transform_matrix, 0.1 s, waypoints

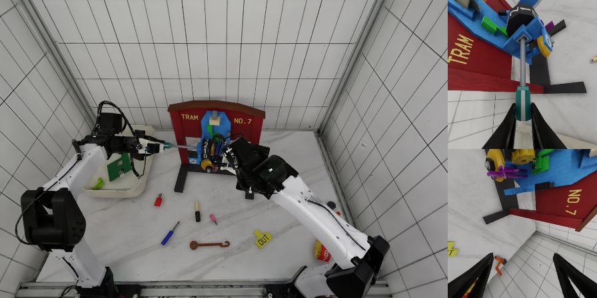R 315 -155 290, 73 -13 -68, 64 -22 73, 91. L 451 167 226, 42 -75 -50, -70 8 -71, 22. Camera -120 -62 880, 64 0 -76, 0 -100 0
right matrix: 0.240 0.644 0.727 0.315 0.968 -0.218 -0.127 -0.155 0.077 0.734 -0.675 0.290; gripper: 0.091
left matrix: -0.572 -0.703 0.423 0.451 -0.654 0.079 -0.753 0.167 0.496 -0.707 -0.505 0.226; gripper: 0.022

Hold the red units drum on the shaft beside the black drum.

right matrix: 0.269 0.730 0.629 0.295 0.963 -0.206 -0.172 -0.215 0.004 0.652 -0.758 0.283; gripper: 0.092
left matrix: -0.567 -0.708 0.421 0.451 -0.654 0.076 -0.753 0.167 0.500 -0.702 -0.506 0.226; gripper: 0.000
